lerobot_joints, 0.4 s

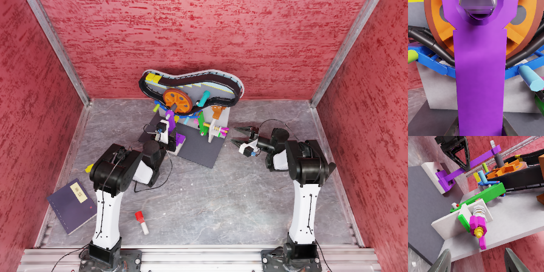R joints 2 132 59 73 -66 -62, 465 -140 108, 38 92 -1, 42 -16 89, 55. L joints -19 125 48 76 -2 -1, 495 130 108, 95 -33 -3, -33 -95 1, 36. Camera -132 21 962, 57 -3 -82, -1 -100 3
{"right_j1.pos": 1.5, "right_j2.pos": 131.8, "right_j3.pos": 59.3, "right_j4.pos": 73.0, "right_j5.pos": -66.0, "right_j6.pos": -62.3, "right_grip.pos": 60, "left_j1.pos": -19.1, "left_j2.pos": 125.4, "left_j3.pos": 47.7, "left_j4.pos": 76.0, "left_j5.pos": -1.7, "left_j6.pos": -1.1, "left_grip.pos": 39}

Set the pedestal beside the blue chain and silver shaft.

{"right_j1.pos": 1.5, "right_j2.pos": 131.8, "right_j3.pos": 59.3, "right_j4.pos": 73.0, "right_j5.pos": -66.0, "right_j6.pos": -62.3, "right_grip.pos": 59, "left_j1.pos": -19.3, "left_j2.pos": 126.1, "left_j3.pos": 50.1, "left_j4.pos": 74.6, "left_j5.pos": -1.9, "left_j6.pos": -0.9, "left_grip.pos": 0}
